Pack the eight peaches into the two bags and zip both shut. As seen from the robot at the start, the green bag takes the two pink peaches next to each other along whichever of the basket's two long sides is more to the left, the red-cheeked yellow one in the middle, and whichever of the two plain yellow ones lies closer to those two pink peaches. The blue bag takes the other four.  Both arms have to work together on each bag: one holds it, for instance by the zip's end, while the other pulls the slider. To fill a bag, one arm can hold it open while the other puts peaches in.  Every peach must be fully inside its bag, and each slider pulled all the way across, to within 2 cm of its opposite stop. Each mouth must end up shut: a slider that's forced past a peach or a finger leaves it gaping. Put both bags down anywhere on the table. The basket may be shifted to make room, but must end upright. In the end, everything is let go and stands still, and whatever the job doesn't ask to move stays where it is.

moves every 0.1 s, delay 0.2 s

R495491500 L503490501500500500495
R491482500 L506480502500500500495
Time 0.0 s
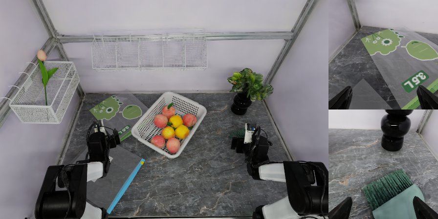C550 R596703375507544590600496495091 L427697376480539590597499522091

R482458501501501500494 L514456506501500500484
R472437504502501500494 L519434511502500500486
R464433504500502502492 L525438513497503508482
R463446499494505504495 L527458510490506515489
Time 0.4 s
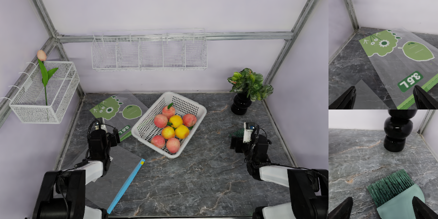C550 R592696375505544590600496496087 L431690377482539590598500520076

R460476494480509510493 L531494507479512527485
R457495491470513516495 L533515506474517536491
R455506490465518517492 L535523509473521541486
R454516487463521516495 L535522510474524544491
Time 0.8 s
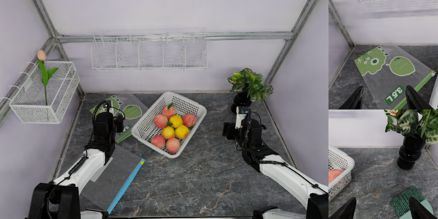C550 R576675378500545590600502499078 L442672383486539591599513510056

R453521483463524511493 L535516511477526545486
R455520481465526508495 L535511511479528545491
R456514482469528502492 L530510510482527541489
R459511481473529498495 L525510508484524537494
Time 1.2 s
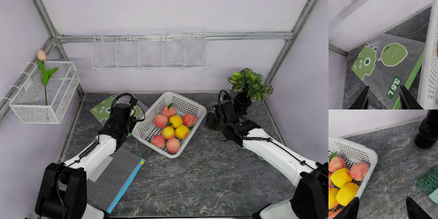C550 R555674379501571571597516483069 L455678388490555583584549478038

R467509481478527493495 L515509504487518529495
R477508479481524490500 L509506502490513522500
R492506480486520489500 L503503500494508514500
R502504483490516490500 L500501500497504508500
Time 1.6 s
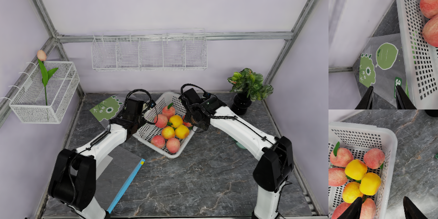C550 R537675380508585553592514463063 L464680391490563577559566454029

R512503484493511490500 L500500500499502505500
R513501488496507492500 L500499501499501503500
R511501491498504493500 L500499501
R508500495499503494500 L501498502
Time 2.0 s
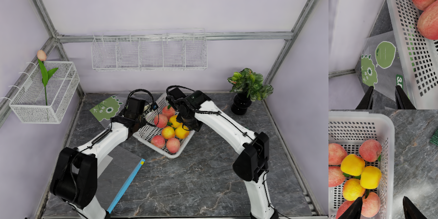C550 R531677376519589540585505448061 L465681391489566575549569446028

R506500496500502494500 L501498502
R506500497500501495500 L501498502
R504500498500501496500
R502501500
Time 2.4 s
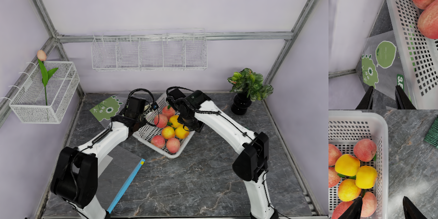C550 R533677375523589539584502446061 L465680391488566574548569446028

hold
hold
hold
hold
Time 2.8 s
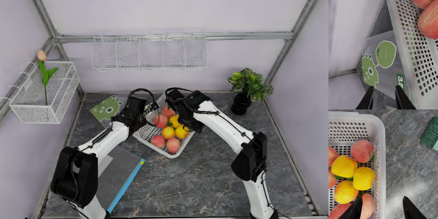C550 R534677375526589538584499446061 L465680391488566574548569446028

hold
R499508502
R499518504500501500500
R499531505
R500540505
R499540505
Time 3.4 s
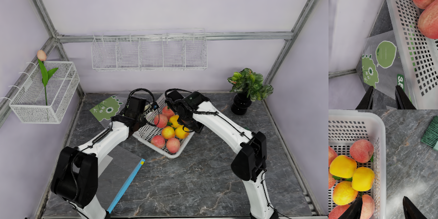C550 R534680375527589538584498445061 L465680391488566574548569446028

R498534506503501503500
R497521507504501504500
R497513507504501504500
R497503506504501504500
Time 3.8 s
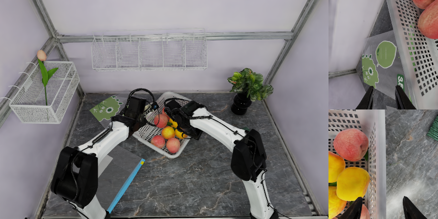C550 R534693374529589535584494445061 L465680391488566574548569446028

R499500504503501503500
R501500502501501502460
R502500500501501502460
R503500500501501501460
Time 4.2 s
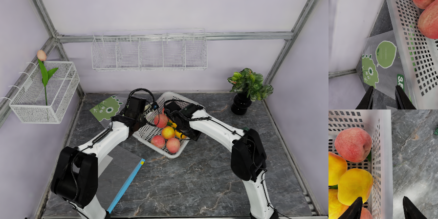C550 R533695376527589538583498445052 L465680391488566574548569446028

R502500500501501502478
R502499500501501502482
R501499500500501502482
R501499500500500501482
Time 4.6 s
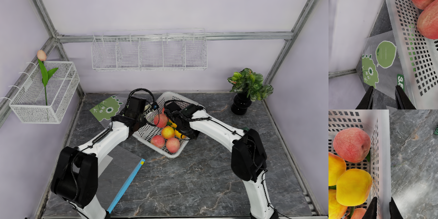C550 R533695376527588538583498445019 L465680391488566574548569446028

R504499495
R507499491
R515499480
R523499470
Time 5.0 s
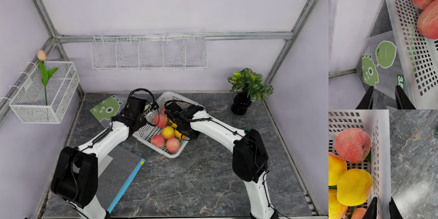C550 R533695376526588539583500445018 L465680391488566574548569446028

R530499462497500498490
R533499460496499497490
R532499460496498497490
R532499459496498497490
